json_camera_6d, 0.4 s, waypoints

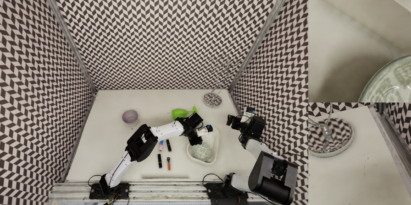R 508 96 865, 16 -41 90, 97 24 -6, 94. L 276 241 858, 61 58 53, 11 60 -79, 7. Camera 876, -2 -63 -77
{"right": {"position": [0.508, 0.096, 0.865], "rotation": [0.187, -0.882, -0.434, 0.969, 0.237, -0.065], "gripper": 0.094}, "left": {"position": [0.276, 0.241, 0.858], "rotation": [0.783, -0.543, -0.303, 0.113, 0.603, -0.790], "gripper": 0.007}}

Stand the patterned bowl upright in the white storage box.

{"right": {"position": [0.508, 0.096, 0.865], "rotation": [0.186, -0.882, -0.434, 0.970, 0.236, -0.064], "gripper": 0.094}, "left": {"position": [0.277, 0.241, 0.858], "rotation": [0.783, -0.543, -0.303, 0.112, 0.603, -0.790], "gripper": 0.022}}
